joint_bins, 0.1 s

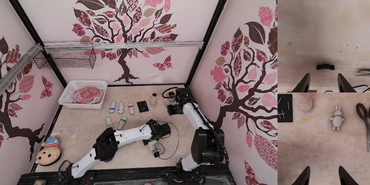R joints -2 88 67 -46 -5 -12, 356 -299 138, 41 8 -91, 19 -98 0, 52. L joints -70 139 121 -71 -14 92, 203 -123 39, 24 8 -97, -32 95 0, 51. Camera -128 -49 894, 66 -3 -75, -4 -100 0

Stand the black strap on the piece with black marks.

128 128 128 128 128 128 141 128 128 126 130 128 128 142
